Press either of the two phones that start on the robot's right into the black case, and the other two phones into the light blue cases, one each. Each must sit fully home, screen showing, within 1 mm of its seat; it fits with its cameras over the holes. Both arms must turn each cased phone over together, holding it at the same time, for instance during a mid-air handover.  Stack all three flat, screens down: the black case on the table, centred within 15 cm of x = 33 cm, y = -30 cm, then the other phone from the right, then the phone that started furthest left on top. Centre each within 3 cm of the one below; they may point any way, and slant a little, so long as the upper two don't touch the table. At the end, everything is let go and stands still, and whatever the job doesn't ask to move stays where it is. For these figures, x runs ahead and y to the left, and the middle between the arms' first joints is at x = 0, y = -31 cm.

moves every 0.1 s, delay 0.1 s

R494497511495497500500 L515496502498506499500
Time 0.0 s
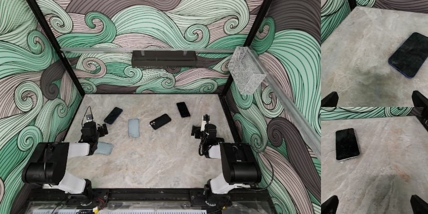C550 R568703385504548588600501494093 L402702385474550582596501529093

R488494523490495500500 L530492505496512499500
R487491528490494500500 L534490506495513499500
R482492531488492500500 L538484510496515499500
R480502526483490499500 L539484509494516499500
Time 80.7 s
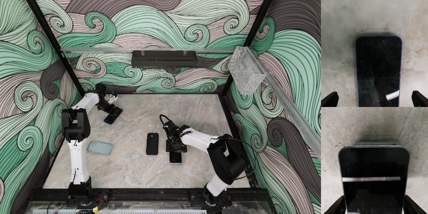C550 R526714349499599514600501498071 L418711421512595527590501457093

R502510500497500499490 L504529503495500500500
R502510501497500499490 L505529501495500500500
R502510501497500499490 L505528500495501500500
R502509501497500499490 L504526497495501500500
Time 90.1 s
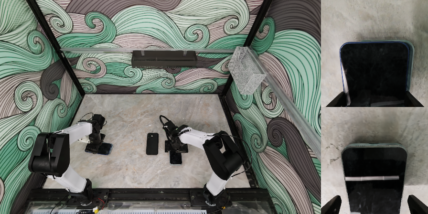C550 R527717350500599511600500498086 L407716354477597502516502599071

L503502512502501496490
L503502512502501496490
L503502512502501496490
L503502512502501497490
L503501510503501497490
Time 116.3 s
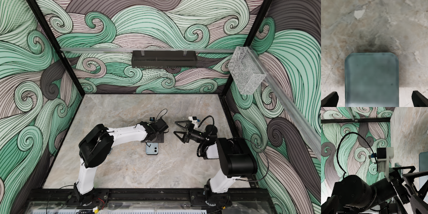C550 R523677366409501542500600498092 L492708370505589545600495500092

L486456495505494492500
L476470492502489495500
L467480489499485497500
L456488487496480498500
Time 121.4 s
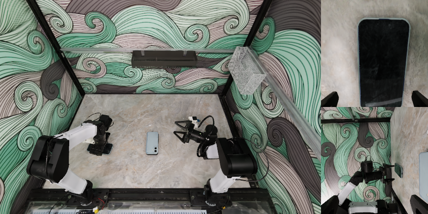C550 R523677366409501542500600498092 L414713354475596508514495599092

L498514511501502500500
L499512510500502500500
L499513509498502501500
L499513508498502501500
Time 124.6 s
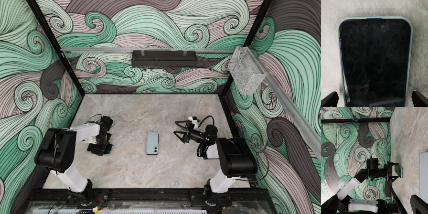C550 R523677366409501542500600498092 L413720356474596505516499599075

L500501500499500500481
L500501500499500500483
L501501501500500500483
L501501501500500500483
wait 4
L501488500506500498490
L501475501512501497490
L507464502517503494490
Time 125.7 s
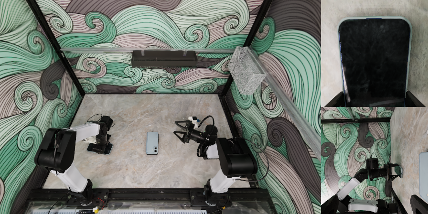C550 R523677366409501542500600498092 L413718357474596508516496599074

L512462502518505492490
L521469502516509489490
L528477501513513487490
L535481502513516485490
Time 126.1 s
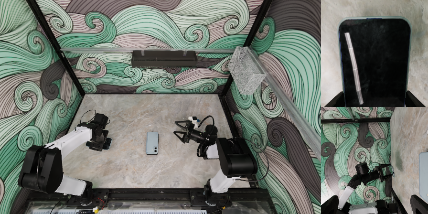C550 R523677366409501542500600498092 L417705358483595528519476595074

L539481506514518483490
L542481509515519482490
L545480513517519481490
L547479514518520480490
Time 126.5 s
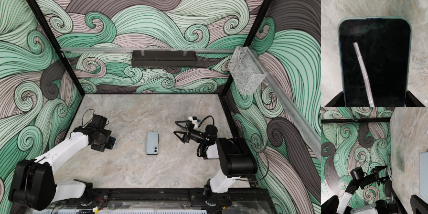C550 R523677366409501542500600498092 L427700358501593538529464589074

L547478516519520480490
L548476517520520479490
L549474518521521479490
L550472518522521478490
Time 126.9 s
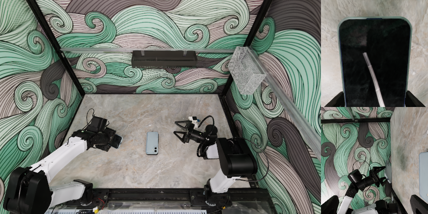C550 R523677366409501542500600498092 L438697359523586545535450579074

L550469519523521478490
L551467519525521477490
L551465520526522477490
L552463519527522476490
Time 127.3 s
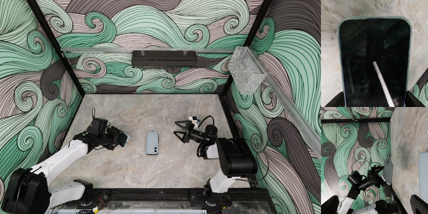C550 R523677366409501542500600498092 L449695361543576549536436567074

L552460519527522476490
L553461518527522476490
L552461517527522476490
L552460515528523476490
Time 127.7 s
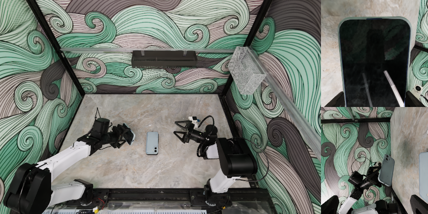C550 R523677366409501542500600498092 L460692364562560550533422553074

L551457514529523475490
L551454512530522474490
L550452510530522473490
R488499500 L547451508529521474490
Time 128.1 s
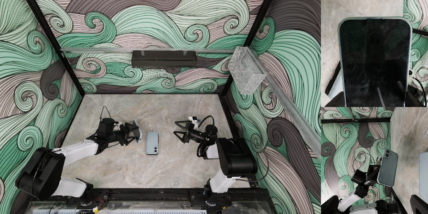C550 R523677366409501542500600498092 L473691368579543545527411538074

R478498500 L541451505529520475490
R473498500 L535449503528518477490
R481497501 L526449500525514481490
R487497505 L522448500524513483490
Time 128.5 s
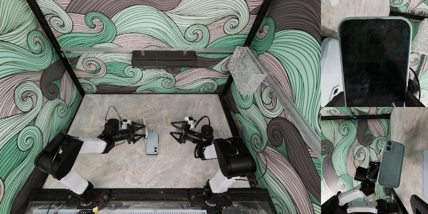C550 R516678365408501540500600497092 L482691370588528538518406528074

R488497506 L521449500524512484490
R486497505 L520455500522511485490
R486498504 L518459498520511486490
R488499505 L516460497520510487490
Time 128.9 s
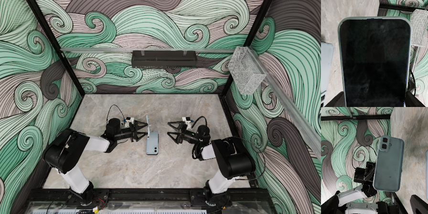C550 R512678365409501541500600498092 L486688371592519535512403521074

R490499505 L515459497520510487490
R489500505 L514460497520509487490
R489501505 L514461496519509488490
R491502505 L511462495518508489490
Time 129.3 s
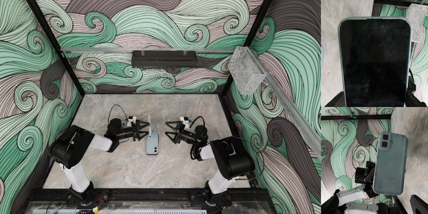C550 R509677365409501542501600498092 L489687372594513532508402517074

R495502505 L509462495517507490490
R497501505 L507464494517506491490
R497500504 L506466495516506492490
R497500504 L506468494515506492490
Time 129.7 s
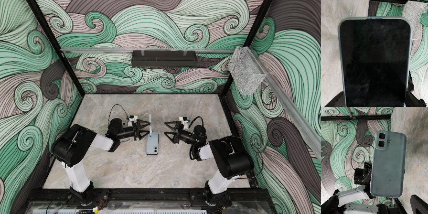C550 R509678365409502542501600498092 L489686372595511531506401515074

R497500504 L505468494515506493490
R497500503 L504471495514505493490
R498500501 L503474497513503494490
L502478498511502495490
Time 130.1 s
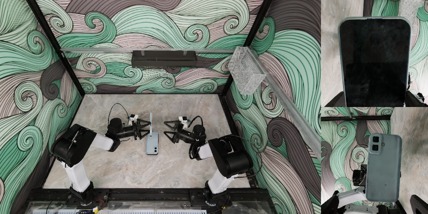C550 R508678366409502542501600497092 L491682371596506527503401509074

L501483500509500496490
L500487501506500497490
L499492501504499498490
L499495501
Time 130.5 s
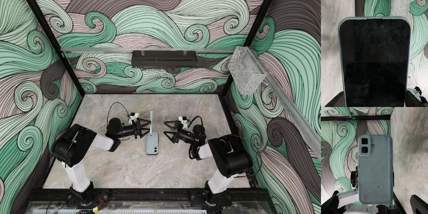C550 R508678366409501542501600498092 L491678370597501526500400503074

L499498501
hold
hold
hold
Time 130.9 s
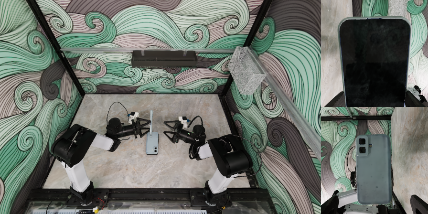C550 R508678366409501542500600498092 L491677370597500526499400501074

R489501510
R479502520501500500500
R475502525
R478502523
R482501519
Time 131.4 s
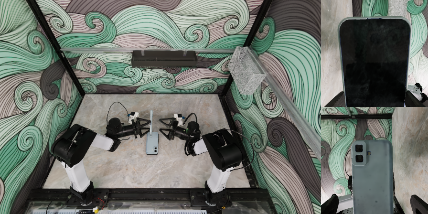C550 R500678373409501541500600499092 L491677370597500526499400501073

R485501516
R491503511
R493504508499501499500
R493506507
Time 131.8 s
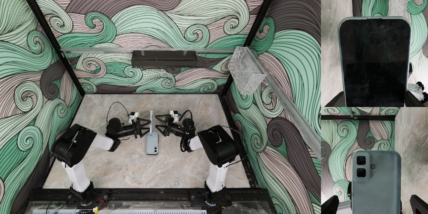C550 R496677377409499541499600502092 L491677370597500526499400502073

R491506507
R492505506
R495505505
R496505504498501498500 L500502500
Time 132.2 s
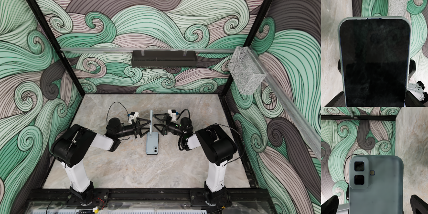C550 R493677378409498541499600502092 L491677370597500526499400502073

R494505503498501498500
R493505503498501498500
R495505503498501498500
R498506503498501498500
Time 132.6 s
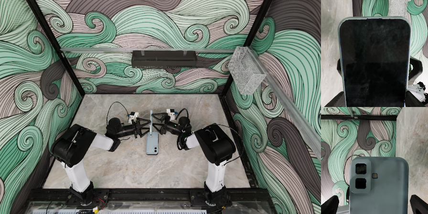C550 R491676379409498541499600502092 L491677370597500526500400502073

R501507502498501498500
R501507502498501498500
R501506501498501498463
R501506501498501498463
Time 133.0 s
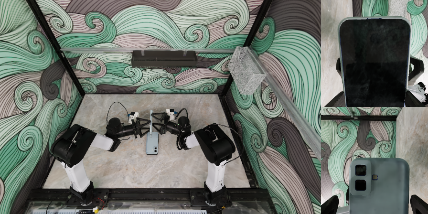C550 R491677379409500541500600501076 L491677370597500526499400501073

R501503501499500499480 L500502500
R500502500500500499482 L500503500
R500502500500500499482 L500503500
R500502500500500499482 L500503500
R500502500 L500503500
R500502500 L500503500
R500502500 L500502500
R501502500 L500502500
R501502500 L500502500
R500502500 L500502500
L500502500
L500502500
L500502500
L500502500
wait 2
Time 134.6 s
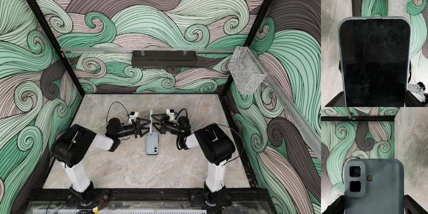C550 R491677379409500542500600500074 L491677371596500526499400501073

L500502500
L500502499
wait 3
L500502500500500501520
L500502500500500501520
L500501500500500500516
R500491500501500504490
